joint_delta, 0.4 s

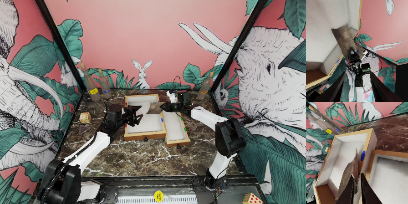R joints 17 104 72 -9 -29 22, 452 -87 152, 51 65 -57, 31 -75 -58, 13. L joints -22 80 50 10 25 -106, 365 67 235, 61 -73 -29, 49 6 87, 55. Camera -96 69 869, 64 -10 -77, -10 -99 5

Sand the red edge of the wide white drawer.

R502496509487501501487 L500500500500500500501
